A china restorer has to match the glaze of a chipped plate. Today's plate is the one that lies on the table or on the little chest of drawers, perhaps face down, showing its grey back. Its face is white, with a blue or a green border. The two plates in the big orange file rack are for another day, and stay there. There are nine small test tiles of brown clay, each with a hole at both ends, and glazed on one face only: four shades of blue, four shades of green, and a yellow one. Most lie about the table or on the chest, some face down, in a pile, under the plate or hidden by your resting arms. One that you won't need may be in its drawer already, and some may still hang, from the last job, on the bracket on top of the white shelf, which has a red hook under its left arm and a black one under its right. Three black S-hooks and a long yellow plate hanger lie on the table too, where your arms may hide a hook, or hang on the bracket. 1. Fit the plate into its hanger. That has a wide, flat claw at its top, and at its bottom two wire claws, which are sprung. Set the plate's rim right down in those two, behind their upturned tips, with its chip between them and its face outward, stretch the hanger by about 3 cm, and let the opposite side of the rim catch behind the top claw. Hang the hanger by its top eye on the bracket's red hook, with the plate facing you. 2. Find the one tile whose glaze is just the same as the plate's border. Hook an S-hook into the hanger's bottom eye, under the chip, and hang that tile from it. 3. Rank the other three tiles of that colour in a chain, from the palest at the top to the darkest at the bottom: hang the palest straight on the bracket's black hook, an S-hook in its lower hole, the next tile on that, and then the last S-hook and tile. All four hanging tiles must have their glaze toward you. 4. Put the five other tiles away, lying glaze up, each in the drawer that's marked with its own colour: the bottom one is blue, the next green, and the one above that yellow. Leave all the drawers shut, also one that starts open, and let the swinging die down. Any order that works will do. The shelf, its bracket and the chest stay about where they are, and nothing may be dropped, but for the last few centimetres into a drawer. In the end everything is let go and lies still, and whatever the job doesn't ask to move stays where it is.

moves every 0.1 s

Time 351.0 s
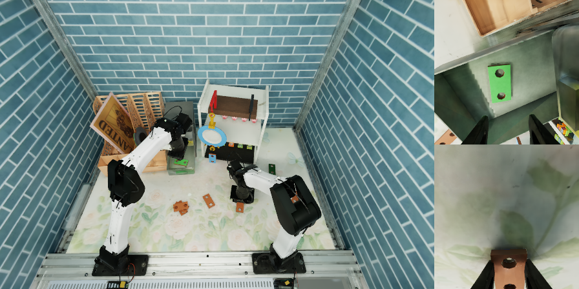C550 R529727344502600500599498484034 L458699388499598521523480595045

R484450499502502514500 L519463473522533476506
R472437508509504527500 L525440477530537470506
R465435511513506537500 L526436479532537468506
R462438512513507541500 L526443477530538470500
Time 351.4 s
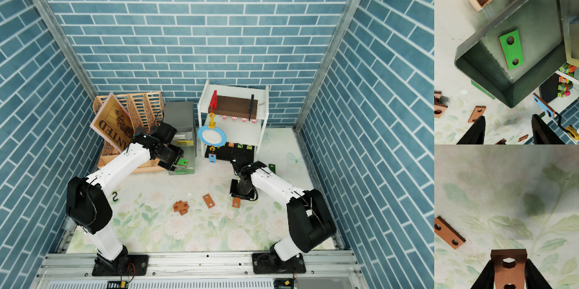C550 R523711345480598509596521483034 L461689374530589534543456579052

R461443511512506542500 L525450474527538471500
R460445511513505543500 L525451472527539472500
R459441513514505544500 L524446469528539471500
R458435516516505545500 L523443467529540471500
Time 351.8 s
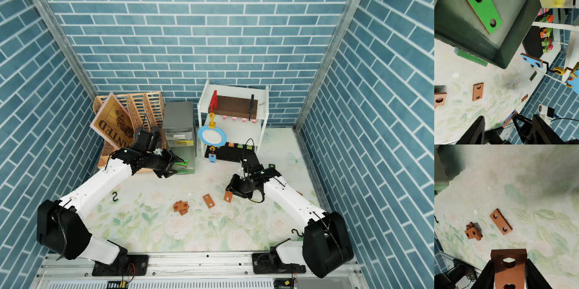C550 R513698346447582521580557480034 L464679363561572534551432553052

R457429517518504546500 L523440466529540470500
R458426517520504546500 L522439465529540470500
R460422516521504547500 L520439464529540470500
R462417515522504548500 L518439463529540471500
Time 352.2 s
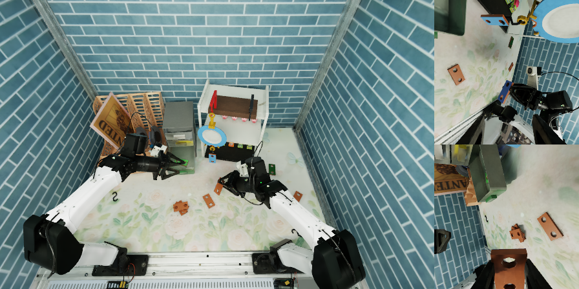C550 R503686348423553536551585484034 L468667353586547521543412521052

R463412513523504548500 L516441467527536473500
R466407512525504549500 L513444471525532475500
R470407510525505549500 L509454481520523481500
R475409509524506549500 L506463489516515486500
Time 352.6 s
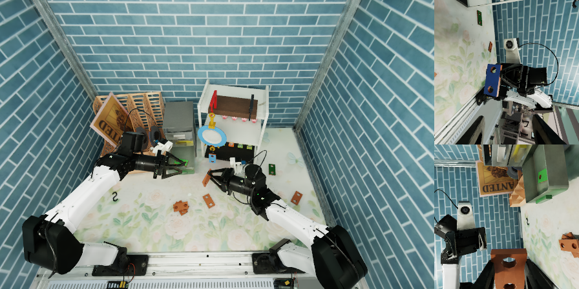C550 R493673350412519543519598494034 L471658346595530505530405499052

R477424507520505542500 L503474494512509490500
R480435505517504536500 L502479496509506493500
R491445503514504527500 L501481497509505494500
R501454502512503520500 L501482498508504494500
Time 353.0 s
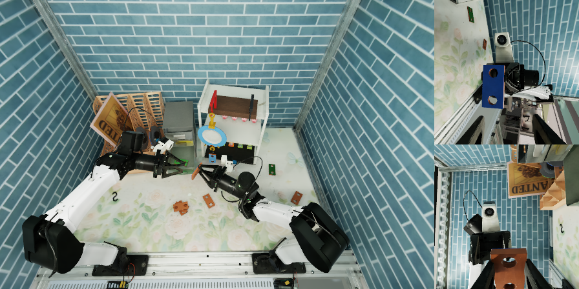C550 R483665352412491546490600501034 L471656345597526501526404494052

R507460501511503514500 L501484499507503495500
R506469500509502510500 L501487500506502496500
R504477500507501507500 L500491499504501498500
R503480500506501505500 L499495499
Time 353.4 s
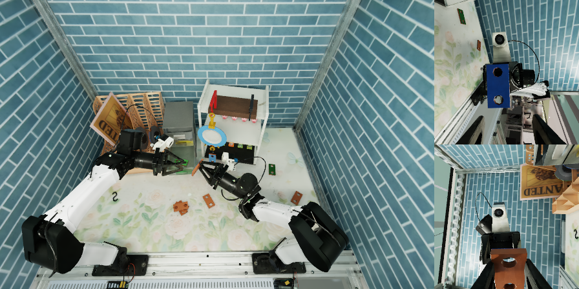C550 R484658352414480548482598507034 L472652345598521500521403488052

R502484500505500504500 L499498499
R501487500504500503500
R500490500503500502500
R499493500
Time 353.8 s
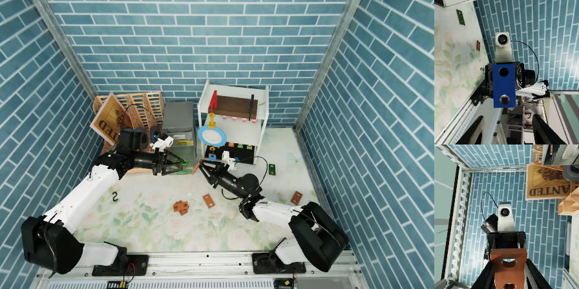C550 R484655352415476547479597511034 L471652345598521500521403487052

R499495501
R500498501
hold
hold
